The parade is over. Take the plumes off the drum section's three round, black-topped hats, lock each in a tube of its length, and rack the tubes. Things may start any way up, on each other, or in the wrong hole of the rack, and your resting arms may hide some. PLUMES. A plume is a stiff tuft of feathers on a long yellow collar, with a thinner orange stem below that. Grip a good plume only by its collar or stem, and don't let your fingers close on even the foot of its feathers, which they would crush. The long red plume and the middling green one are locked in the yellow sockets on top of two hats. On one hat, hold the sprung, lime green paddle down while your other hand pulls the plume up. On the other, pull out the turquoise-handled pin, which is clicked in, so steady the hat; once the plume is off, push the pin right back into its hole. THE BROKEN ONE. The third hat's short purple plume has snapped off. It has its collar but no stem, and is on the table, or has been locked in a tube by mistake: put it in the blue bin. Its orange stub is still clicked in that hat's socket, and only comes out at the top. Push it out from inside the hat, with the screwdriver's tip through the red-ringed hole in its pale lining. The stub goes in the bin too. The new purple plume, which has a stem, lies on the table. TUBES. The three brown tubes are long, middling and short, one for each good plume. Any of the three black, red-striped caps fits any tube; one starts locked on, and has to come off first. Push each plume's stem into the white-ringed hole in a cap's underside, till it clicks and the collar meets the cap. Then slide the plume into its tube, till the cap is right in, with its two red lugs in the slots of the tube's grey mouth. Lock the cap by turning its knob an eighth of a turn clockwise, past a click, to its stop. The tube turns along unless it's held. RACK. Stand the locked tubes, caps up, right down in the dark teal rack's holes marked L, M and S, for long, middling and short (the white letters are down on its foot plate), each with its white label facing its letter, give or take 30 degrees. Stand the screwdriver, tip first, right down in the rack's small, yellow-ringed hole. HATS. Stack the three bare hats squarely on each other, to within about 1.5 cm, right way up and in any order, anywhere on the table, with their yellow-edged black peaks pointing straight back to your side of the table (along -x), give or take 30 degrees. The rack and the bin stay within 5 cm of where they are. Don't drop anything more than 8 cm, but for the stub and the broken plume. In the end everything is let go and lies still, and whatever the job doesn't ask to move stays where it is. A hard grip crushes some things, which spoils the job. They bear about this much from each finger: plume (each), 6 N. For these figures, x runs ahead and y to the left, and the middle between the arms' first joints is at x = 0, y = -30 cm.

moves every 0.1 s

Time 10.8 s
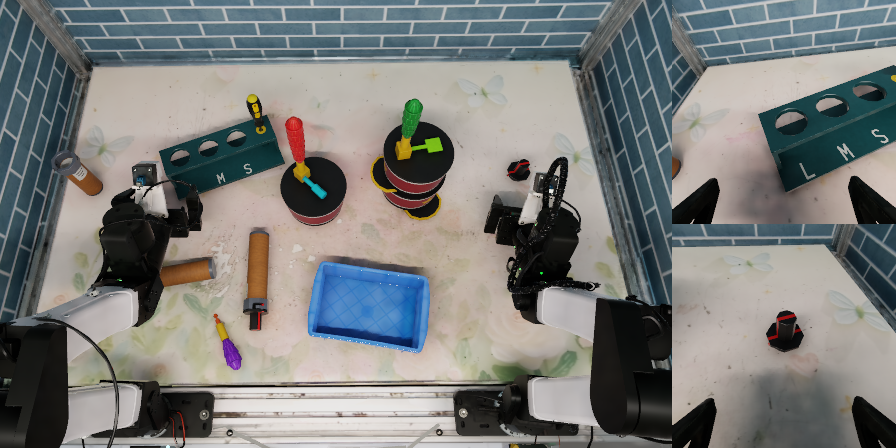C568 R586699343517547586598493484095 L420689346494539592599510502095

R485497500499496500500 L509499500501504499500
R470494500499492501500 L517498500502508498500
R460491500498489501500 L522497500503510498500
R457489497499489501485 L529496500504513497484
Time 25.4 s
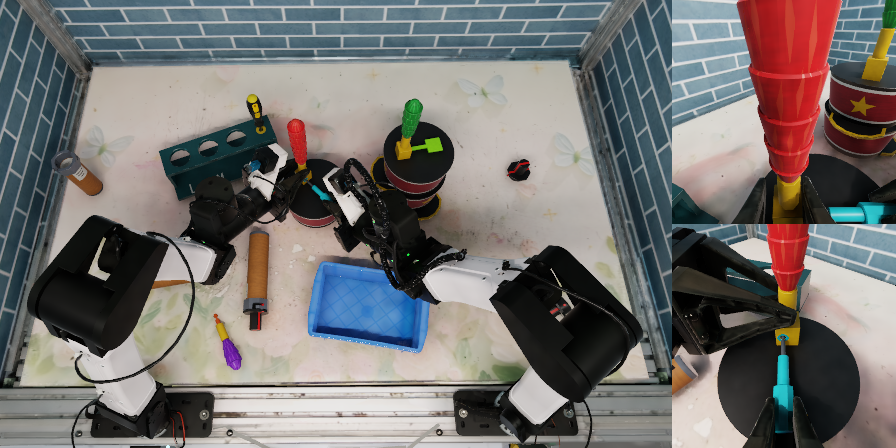C568 R494692340435542564570500571013 L483684354570514570571500429027

hold
L501500499500500500493
L500500500500500500493
hold
hold
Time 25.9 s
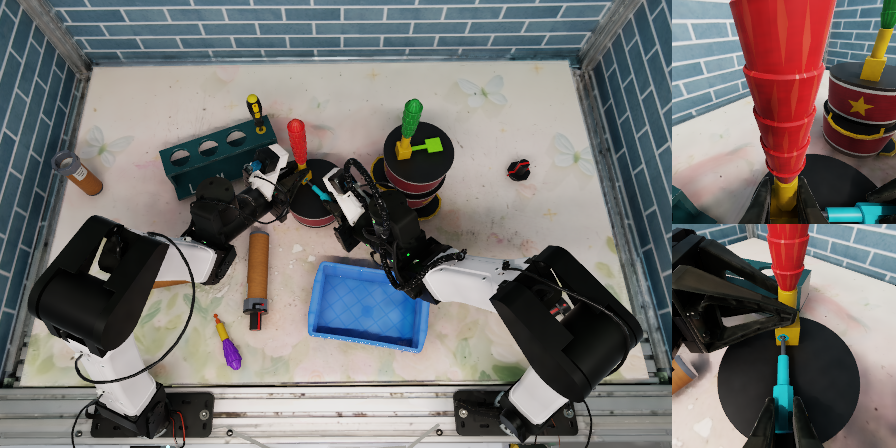C568 R494692340435542564570500571013 L483684354570514570571500429020

hold
hold
L500500500500500500492
L500500500500500500492
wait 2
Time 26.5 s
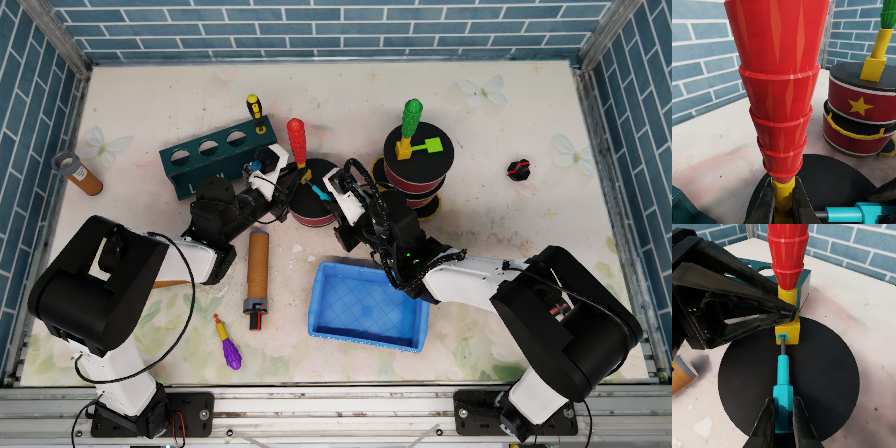C568 R494691340435541564570500571013 L483684354570514570571500429013

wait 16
L500497500
L500494500
L500493500
L500491500
L500491500
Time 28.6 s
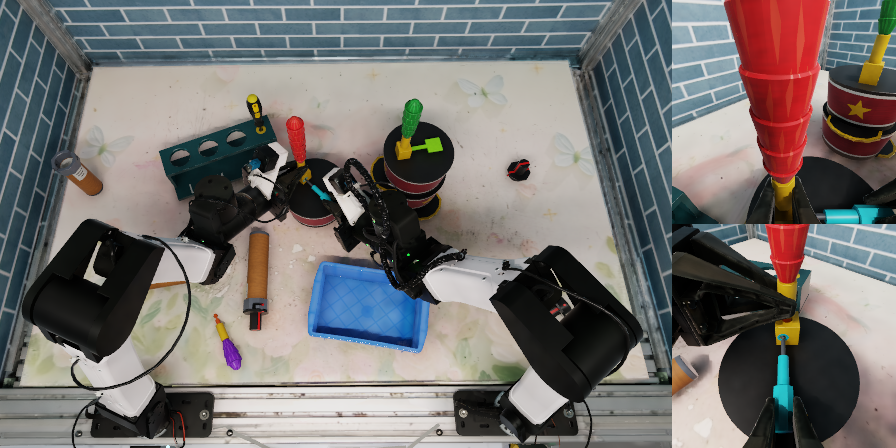C568 R494691340435541564570500571013 L483682354570514570571500429013

L501492500
L501492500
L501491500
L501492500
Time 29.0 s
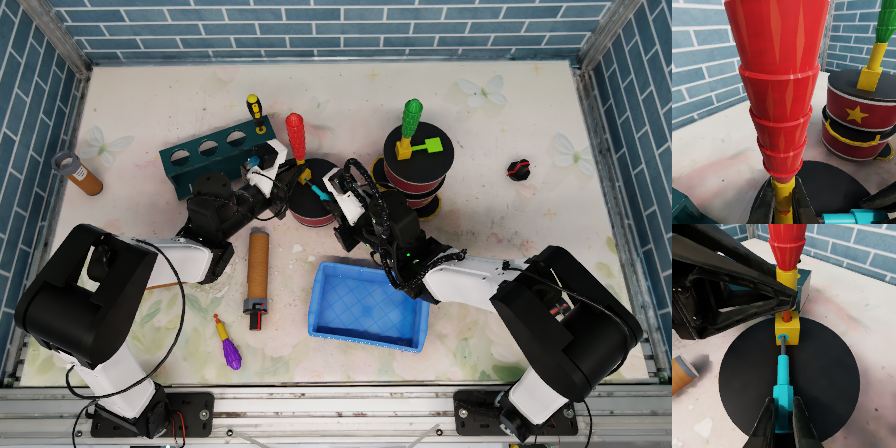C568 R494691340435541564570500571013 L483680354570514570571500429013

L501491500
L501491500
L501493500
L501492500
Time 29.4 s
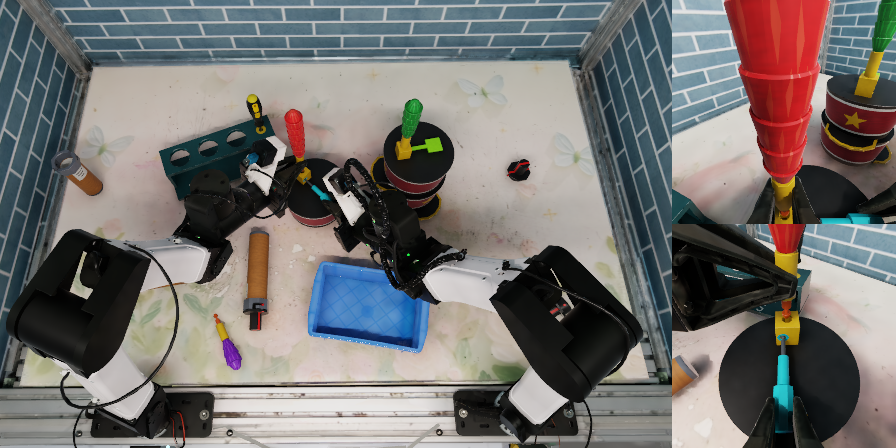C568 R494691340435541564570500571013 L483678354570514570571500429013

L501491500
L501492500
L501494501
L501497501
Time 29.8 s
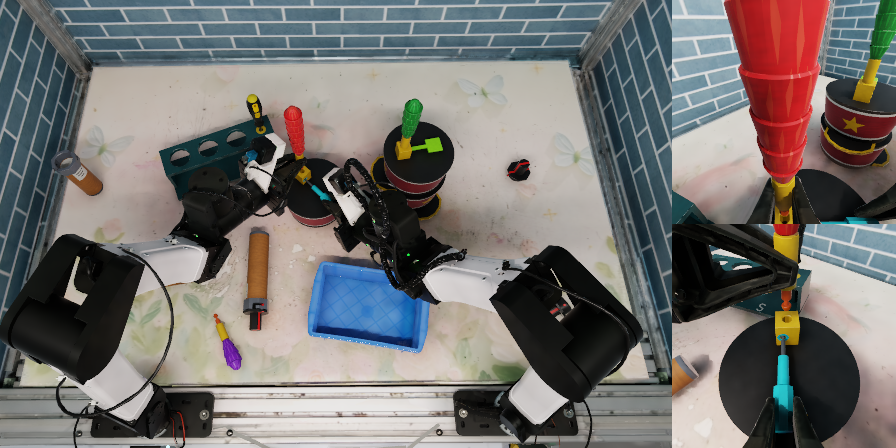C568 R494691340435541564570500571013 L483676354570514570571500429013

hold
hold
L501498501
L501498501
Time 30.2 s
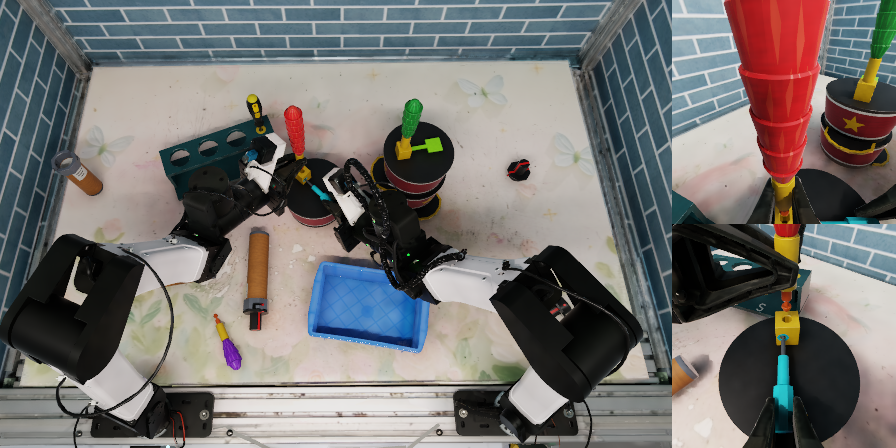C568 R494691340435541564570500571013 L483676354570514570571500429013

hold
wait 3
L498500502
L496500504
L494500506
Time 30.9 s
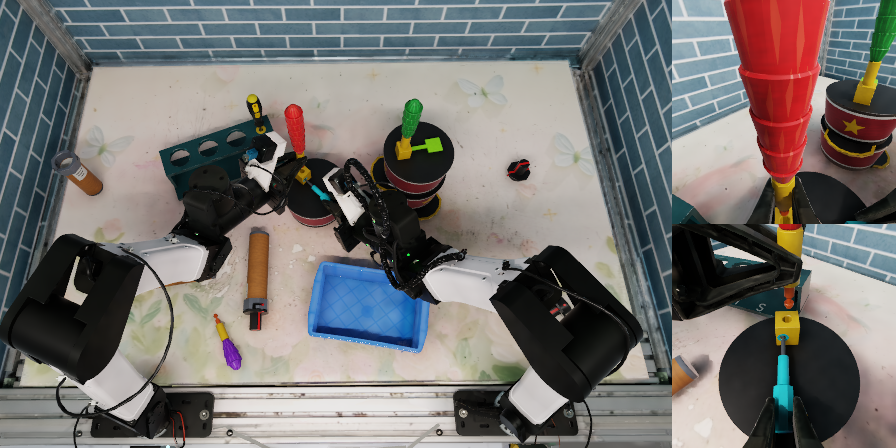C568 R494691340435541564570500571013 L484675354570513570570500429013

L492501506
L491503506
L491505506
L492506506
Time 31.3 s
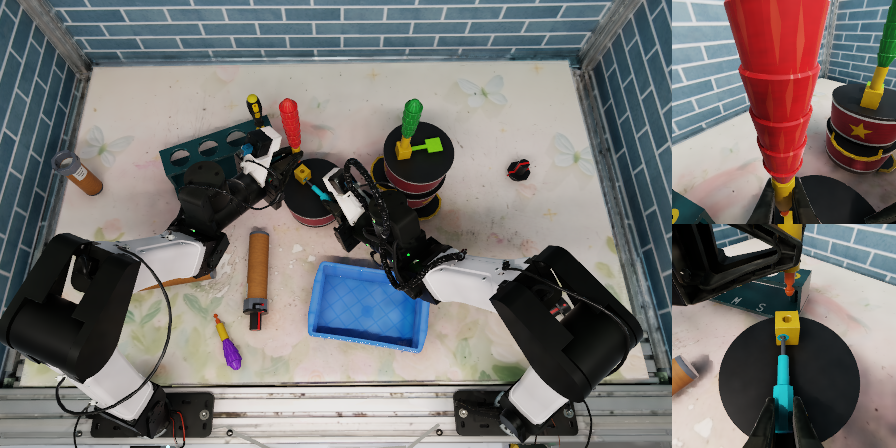C568 R494691340435541564570500571013 L482674356570512571571500430013

L493508505
L493511506
L493513506498502501500
L495517504497502501500
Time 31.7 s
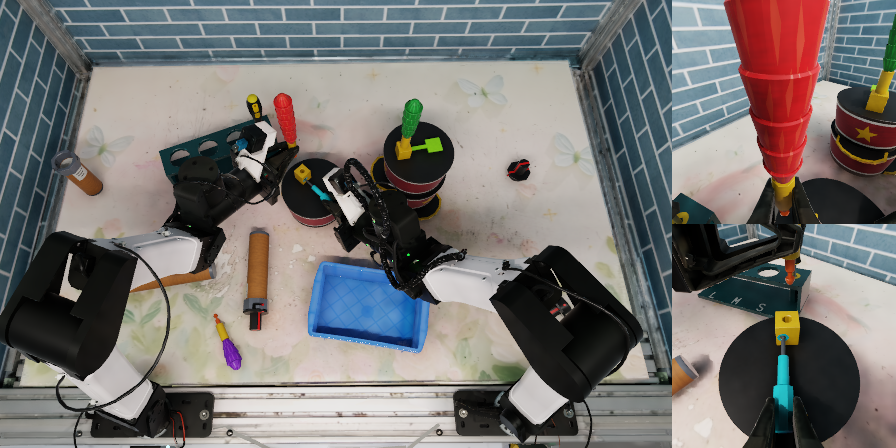C568 R494691340435541564570500571013 L480673358570512571571500430013

L496520502497502502500
L498521501498502501500
L498521501
L498520500
